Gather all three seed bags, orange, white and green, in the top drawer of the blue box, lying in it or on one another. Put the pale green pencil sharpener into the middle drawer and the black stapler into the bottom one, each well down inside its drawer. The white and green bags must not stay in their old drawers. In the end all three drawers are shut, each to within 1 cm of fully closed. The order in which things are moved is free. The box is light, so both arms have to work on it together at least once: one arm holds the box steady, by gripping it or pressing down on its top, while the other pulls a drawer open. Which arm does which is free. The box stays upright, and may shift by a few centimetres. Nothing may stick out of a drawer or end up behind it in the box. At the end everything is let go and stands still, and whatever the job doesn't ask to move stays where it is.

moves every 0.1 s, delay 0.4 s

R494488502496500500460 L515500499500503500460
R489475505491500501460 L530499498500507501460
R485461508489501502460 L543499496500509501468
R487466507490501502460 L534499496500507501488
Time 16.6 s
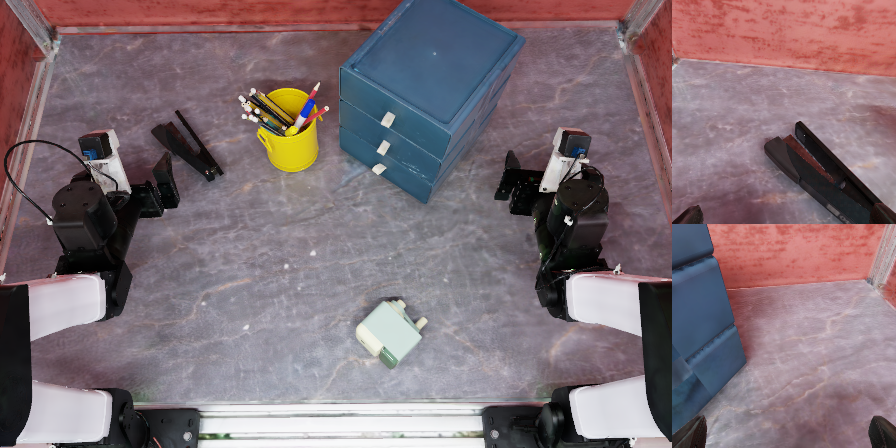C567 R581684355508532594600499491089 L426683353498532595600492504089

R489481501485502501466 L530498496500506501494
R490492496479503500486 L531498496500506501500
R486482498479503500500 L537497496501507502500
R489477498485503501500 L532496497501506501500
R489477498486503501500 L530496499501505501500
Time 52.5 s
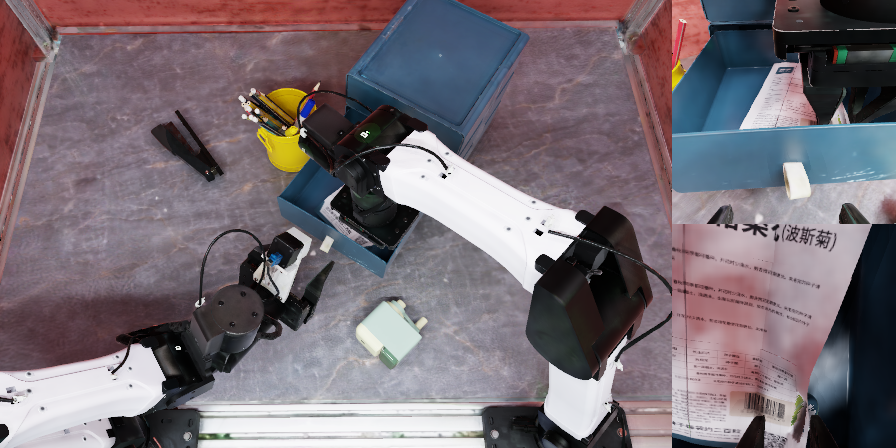C567 R516685322506600503581497442023 L496679313555533577581502442056

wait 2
R500499500500500500495
R500501500500500500495
R500501500501500500494
R500501500501500500494
R500501500501500500494
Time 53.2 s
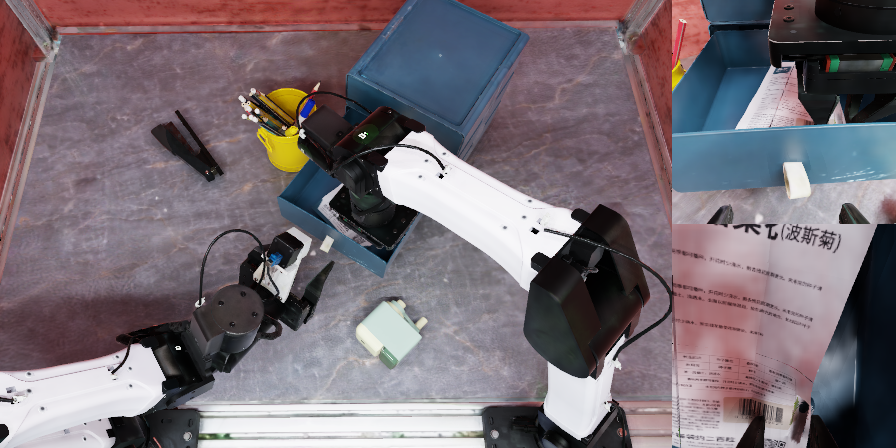C567 R516685323505600503581498441021 L496679313555533577581502442056

R501501499500499500495
R502501498499499499495
R503500497499499499495
R503500497499500499495
R503500497499500499495
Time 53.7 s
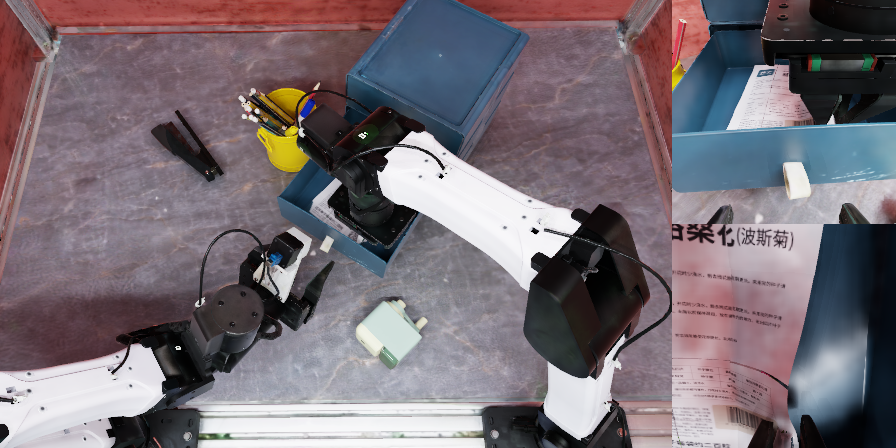C567 R515685323504600505581500441012 L496679313555533577581502442056

R503488498501498500507
R503477499503496500500
R503466500504494501500
R502456502506493502500
R501461503507494503500
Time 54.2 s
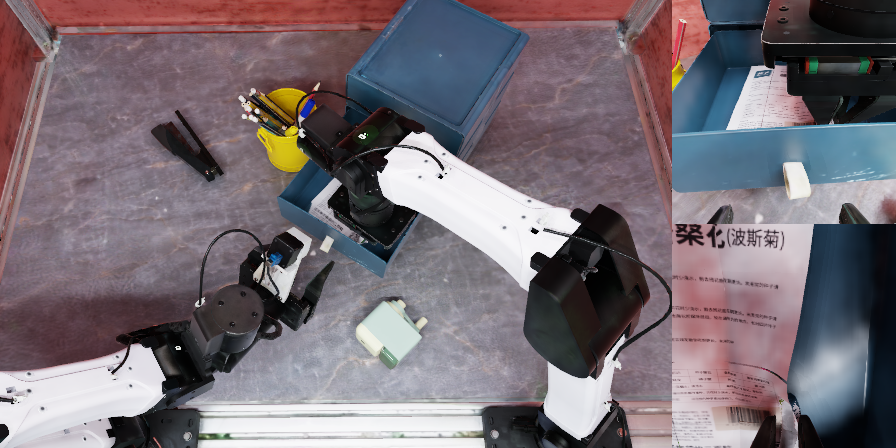C567 R515685323504600504581500441011 L496679313555533577581502442056

R502471503506496502500
R502483501504497500500
R501488503503498500500
R499489504504498501500
R498488505504499501500
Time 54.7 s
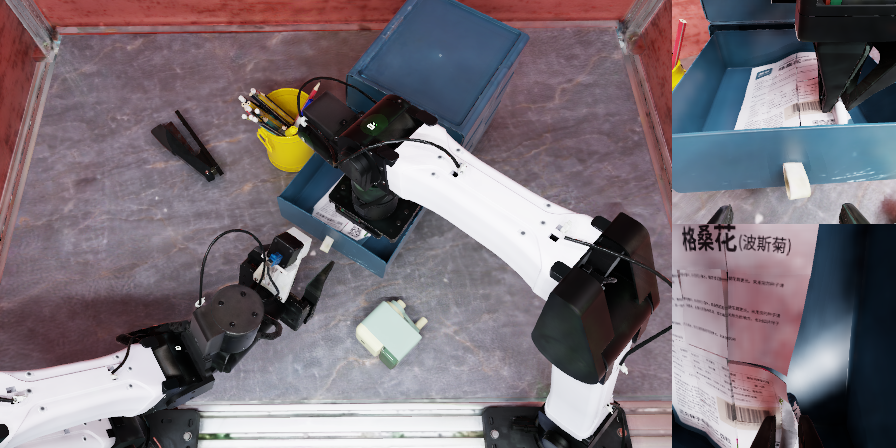C567 R515677323502600507584502446011 L496679313555533577581502442056

R498490504504499501500
R498491503503499501500
R500495501
R500497500
hold
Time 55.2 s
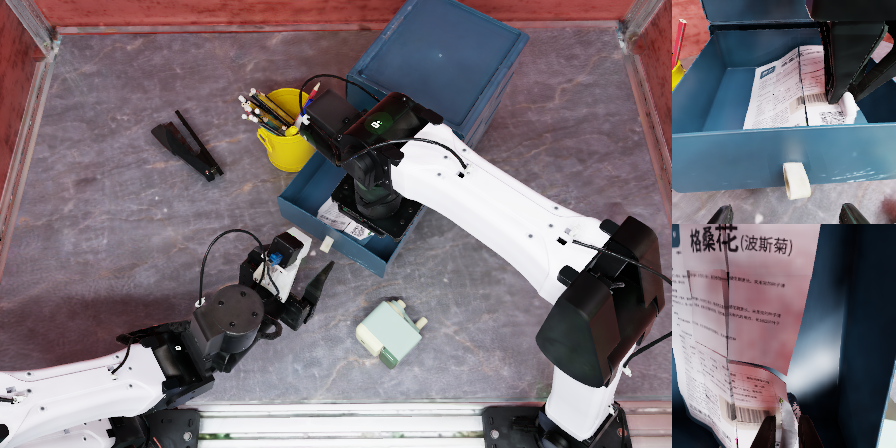C567 R516675323503600509585502447011 L496679313555533577581502442056

hold
hold
hold
hold
R497487497505500500500
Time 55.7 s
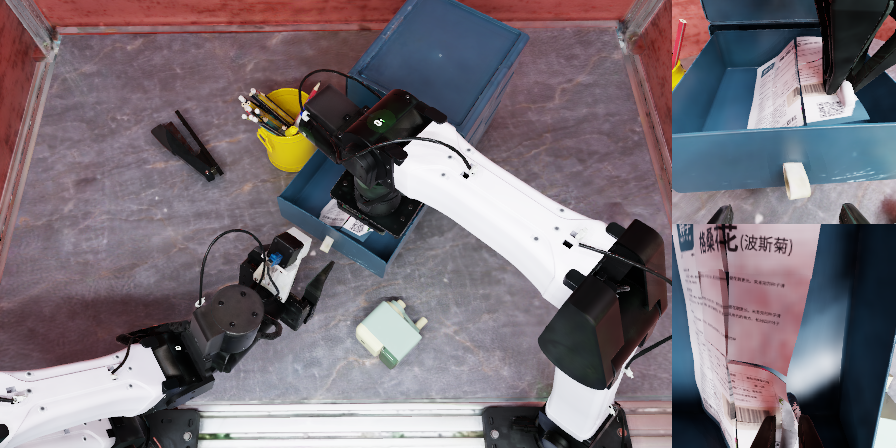C567 R516674324502599510585503447011 L496679313555533577581502442056

R495474494511500500500
R496466495517497498500
R499466499521496496500
R502472503522494493500
R503477505522493491500
R505479508522492490500
R506480511523491489500
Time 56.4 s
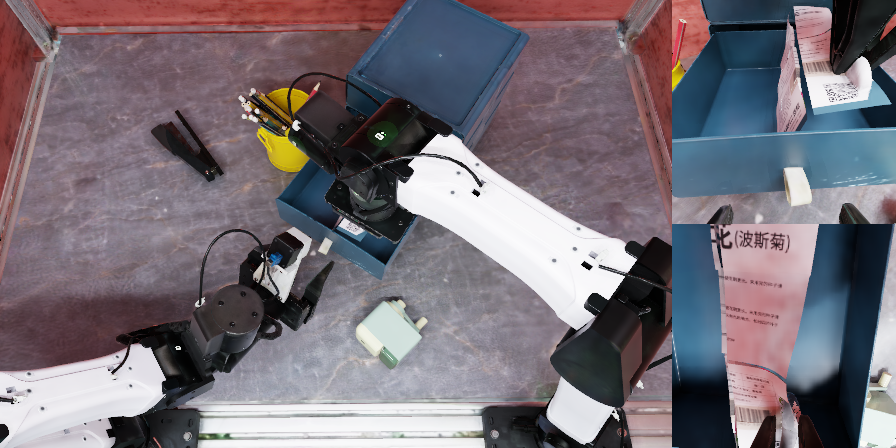C567 R514665322502597525588510453011 L496679313555533577581502442056

R505477513524489490500
R503475513524488491500
R501472514524486493500
R500469515523484494500
R498468515523483494500
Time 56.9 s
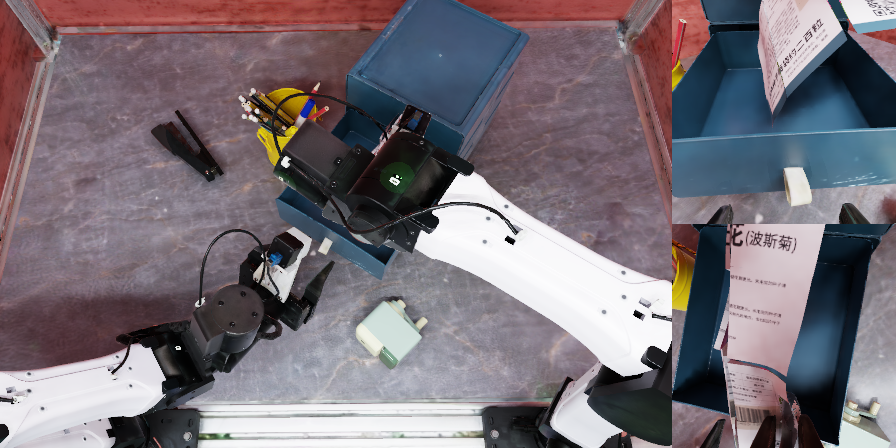C567 R515654321505587550594513468011 L496679313555533577581502442056

R496467515523482494500
R494467515522481494500
R493466516522480494500
R493464518521479495500 L501487492500497500495
R494462520521479495500 L502474484500495500495
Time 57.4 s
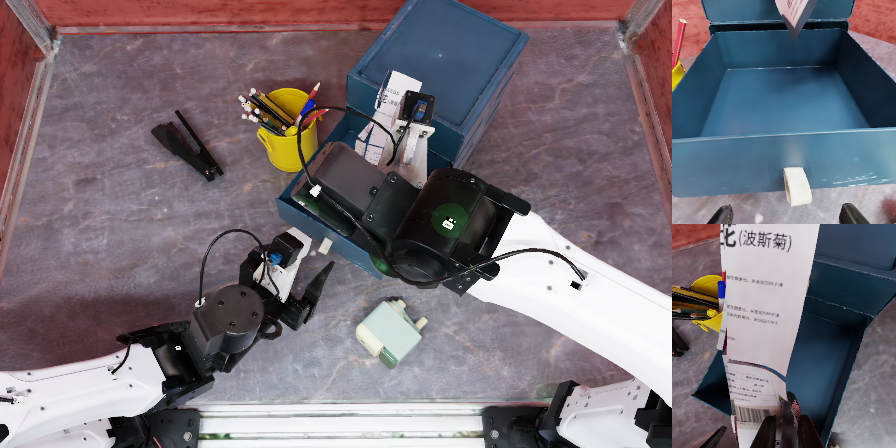C567 R517641323497570571599512492011 L496679313555533577581502442056

R496460522520479495500 L505458501500494500494
R495459523518477494500 L505453525500493500494
R493462521516477494500 L506472541498492504494
R492466519514477495500 L513490539497496506494
R490468516513478496500 L520504530496500507494
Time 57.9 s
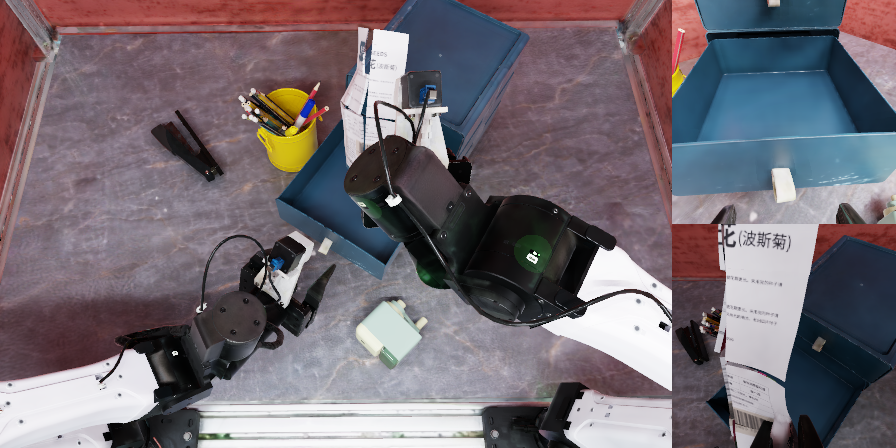C567 R519627326481553583598504519011 L500670309557530576580500440051

R492469519512480498500 L525505529497502506494
R495468522511481500500 L528500530499502503495
R497468524511482502500 L531497532
R494474519509485503500 L523498522
R496481524508486503500 L522496523
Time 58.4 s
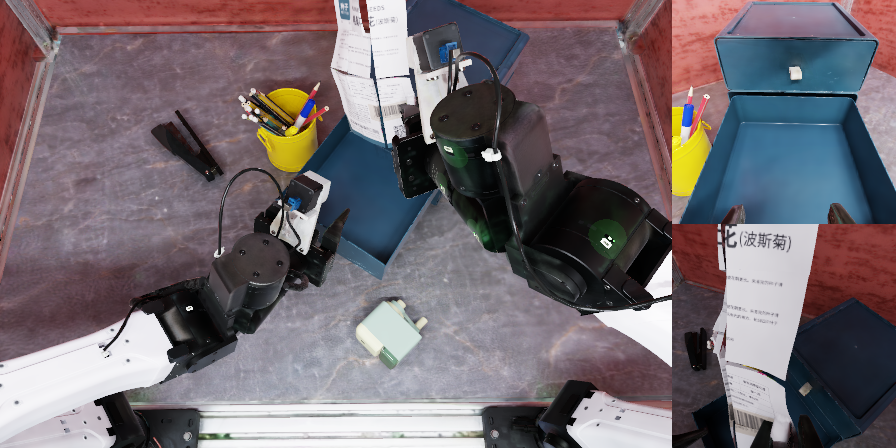C567 R522618333468545583591491540011 L504661326549533581586501448042

R500487532506486503500 L524494526
R507490540505488503500 L528494532
R501491534505488503500 L523497525
R497491528505487504500 L513501513
R496489525506488504500 L505504505
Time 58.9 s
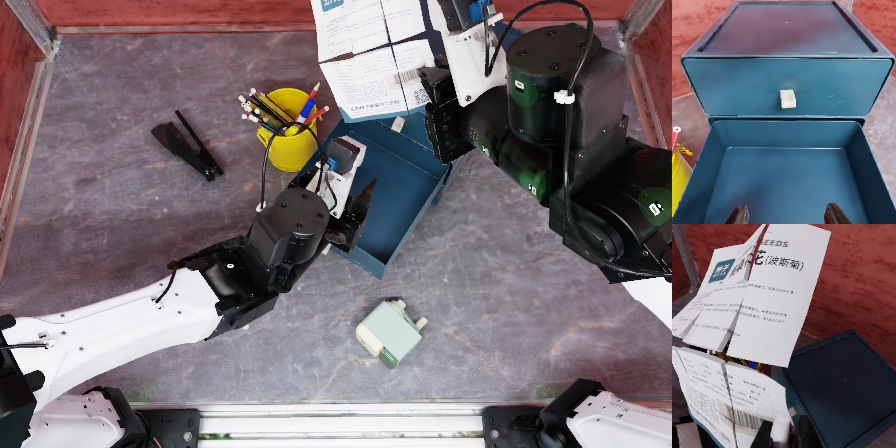C567 R528612340458541581585487550011 L514660337549534580585501448040

R499488526506490504500 L502505502
R498489524506491504500 L502505502
R497490521506492504500 L502505502
R497491519506493504500 L502505502
R497490518506494503500 L502504502
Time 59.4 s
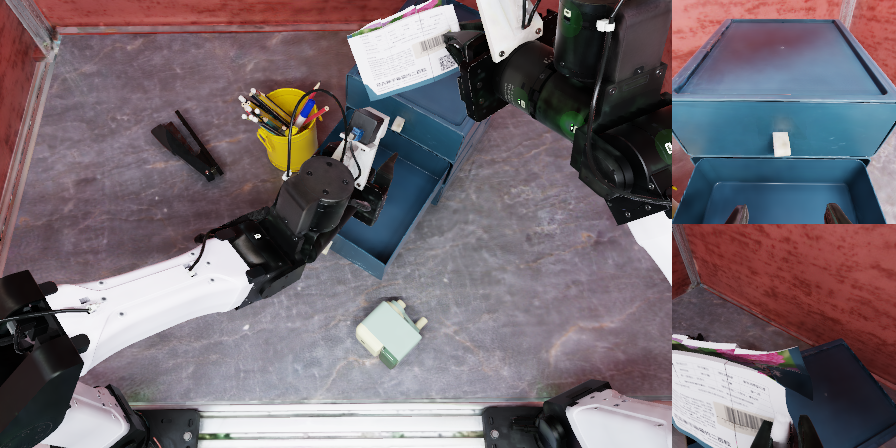C567 R534612351453541578582487556011 L519658342550533580585500447040

R497490519505494503500 L501502502
R498491519505495503500
R499493518505495503500
R498495516504496503500
R496494514504496503500
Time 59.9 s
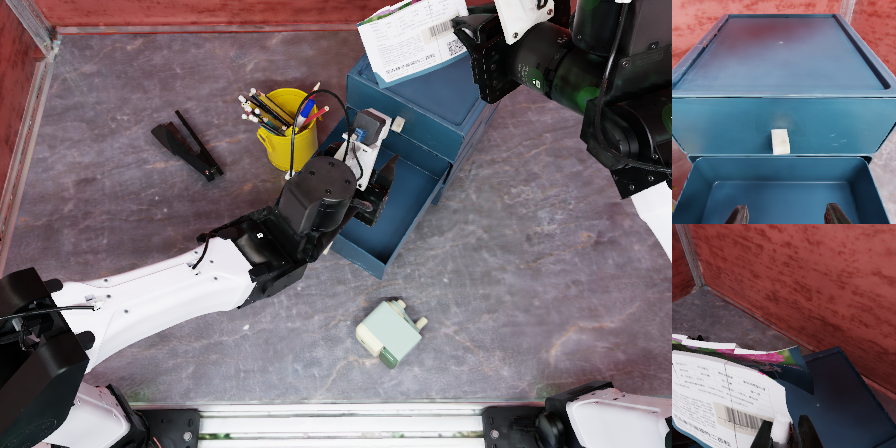C567 R535611355449540576580487559011 L519660343550534580585502447040

R495493513505496503500
R496493511505497503500
R496493512505497503500
R497494512504498503500
R497495510504498503500
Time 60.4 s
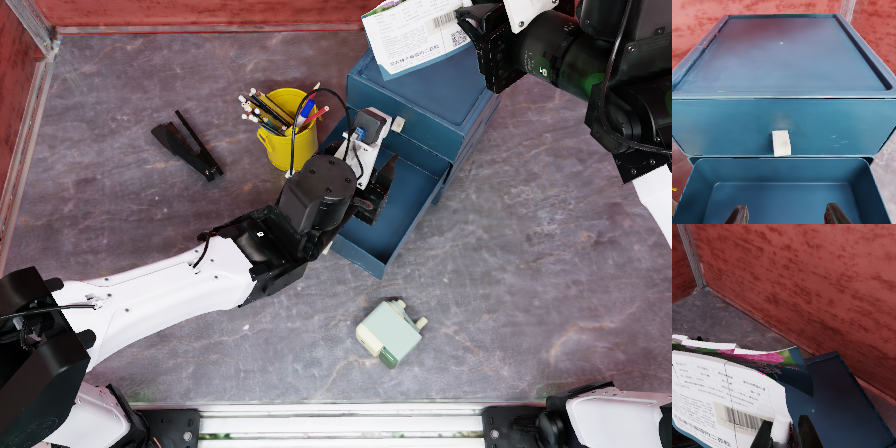C567 R536611357448540576578488561011 L519659343550534580585502447040

R497495507503498502500
R498494503503499502500
R499497501
hold
hold
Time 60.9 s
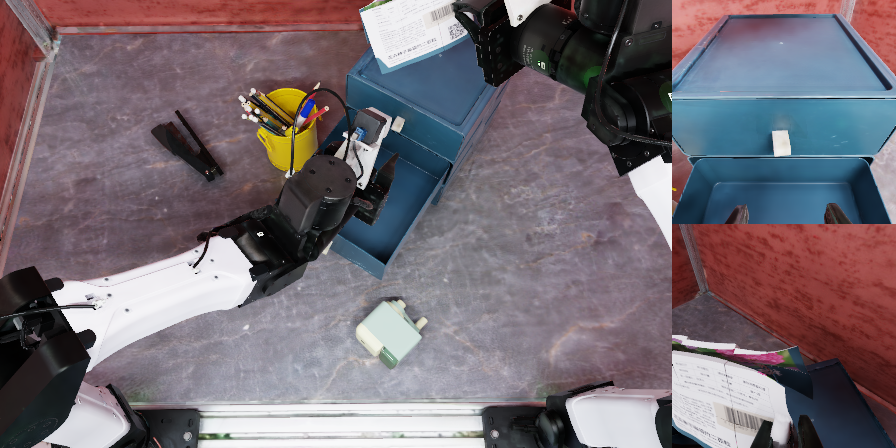C567 R535610359446537575577488562011 L519659343550534580585502447040

R501503500
R501504499
R501504499
R501504499
R501504500
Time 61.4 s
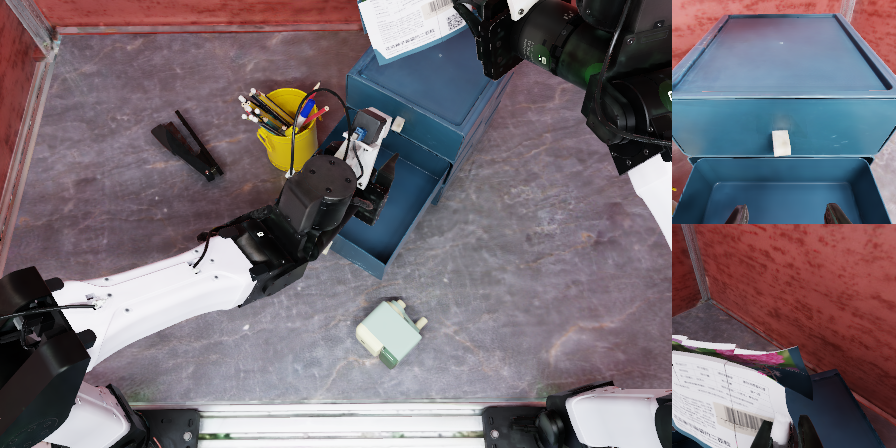C567 R535609360444534576577487562011 L519659343550534580585502447040

R501504500
R501503499
R501503499
R501502499
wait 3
L508501511
L515502523
L518503529
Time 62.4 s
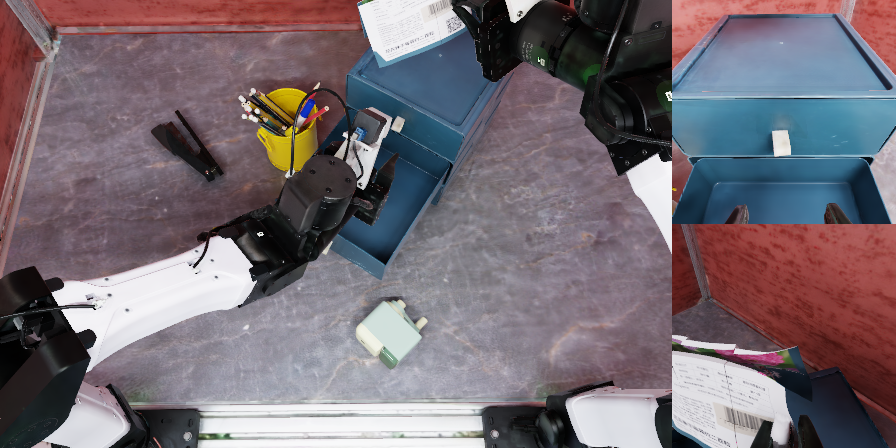C567 R535610360445535576577487562011 L519659343550534580585502447040

L516505527
L512504517
L510503511
L505503505
L502502502
L500502500500501501495
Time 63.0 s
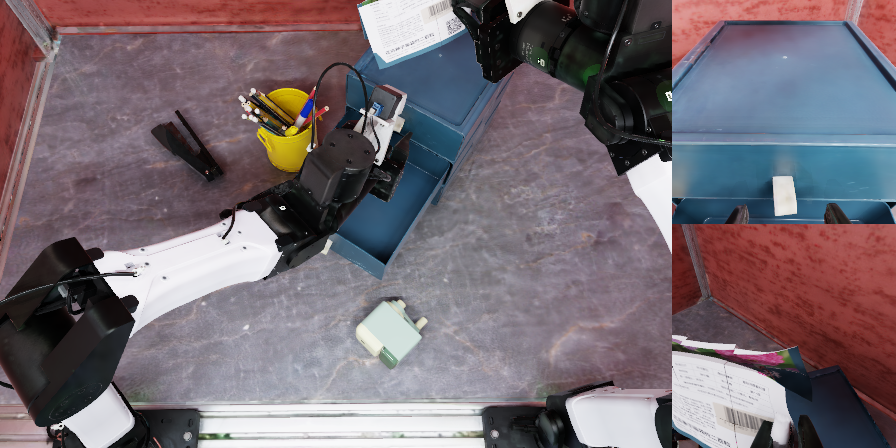C567 R535610359445535575577488562011 L525660354549533581585501448040

L500502500500501501495
L499502500500500501494
L499502500500500501494
L499502500500500501494
L499502500500500501494
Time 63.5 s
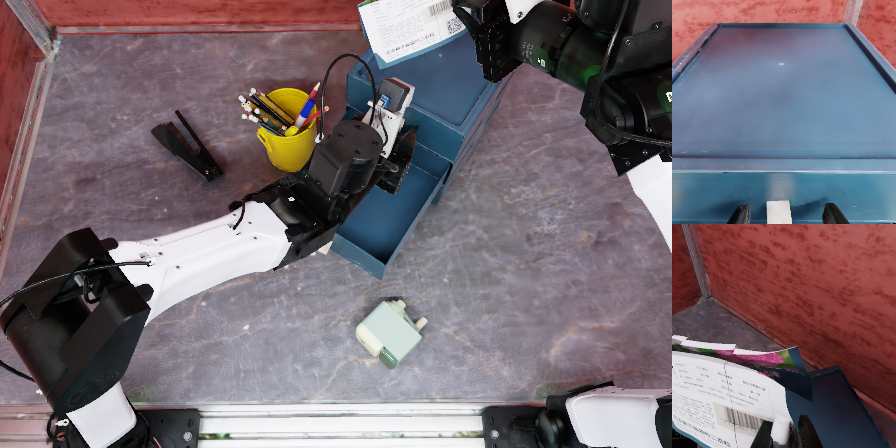C567 R535610359445535576577488562011 L527660355550533580585501447036

L499502500499500501494
L499502500499500500494
L500501500500500500494
L500500500500500500494
hold
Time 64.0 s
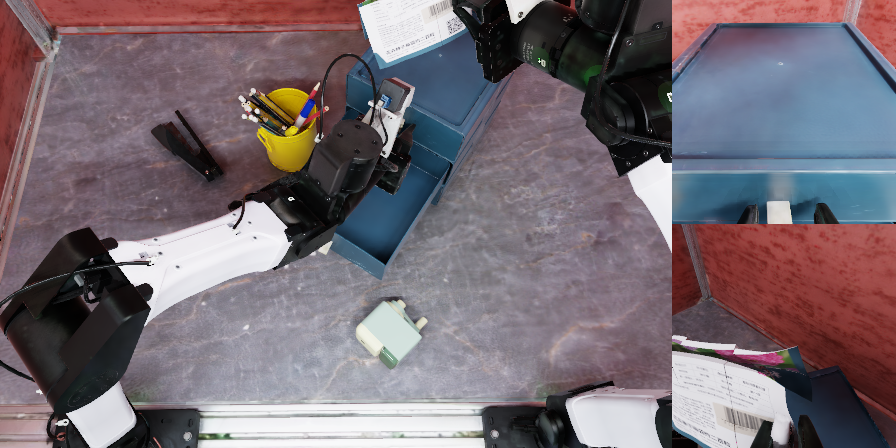C567 R535610359445535576577487562011 L527661355550534580585501447027

hold
hold
hold
hold
L501500500500500500495
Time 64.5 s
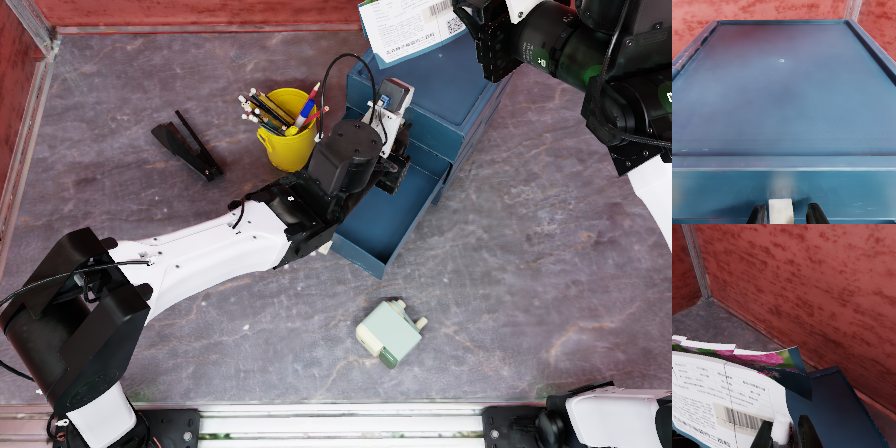C567 R535610359445535576577487562011 L526661355550534580585502447020

L501500500500500500495
L501500500500500500494
L501500499500500500494
L502500499500501500495
L502500498500501500495
L502500499500501500495
L502500499500501500495
L495500490500501500507
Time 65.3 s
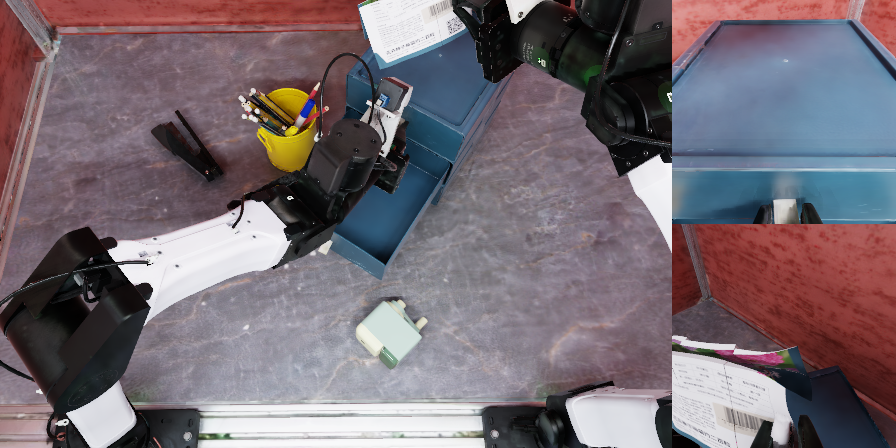C567 R535610359445535576577487562011 L526661355549534580585502447014

L488500480
L479500469
L472500460
L476500465
L476500465
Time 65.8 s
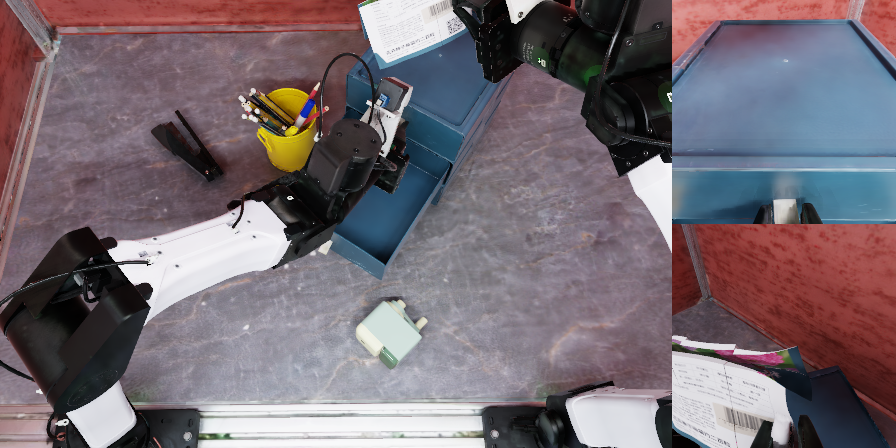C567 R535610359445535576577487562011 L525661354549534580585501447014

L475499463
L475499463
L474499461
L474498461
L475498462
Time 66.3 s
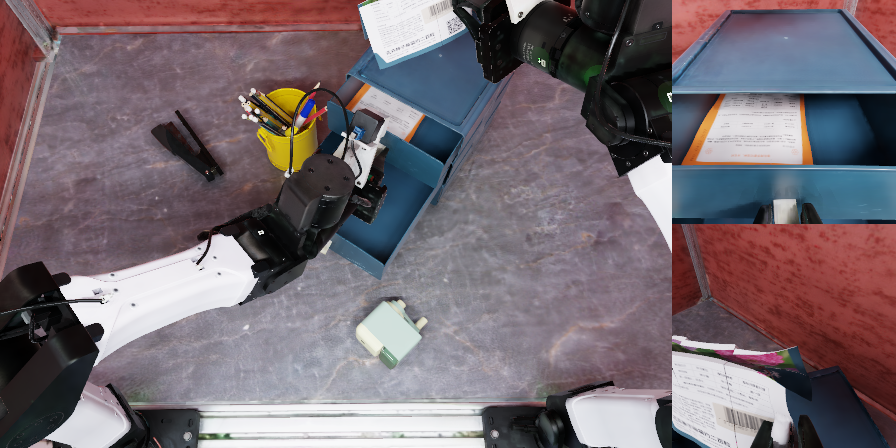C567 R535610359445535576577487562011 L517661342549534580585502447014

R495503493497506502500 L474498462
R490506485495512505500 L474497461
R489507483494512505500 L478497467
R487507479493515507500 L484497474
R491509481492520508500 L488496481
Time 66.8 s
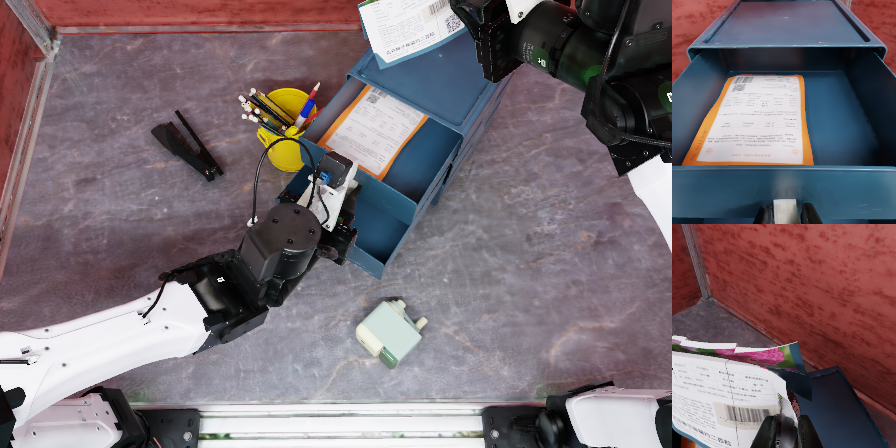C567 R535610359446535576578488561011 L508661328549535580585502447014

R489516478489523509500 L492496487
R490518477488525510500 L494496490
R496520482486526510500 L497496494
R500523485485527510500 L497496494
R504526489483525510500 L497496494501500497527
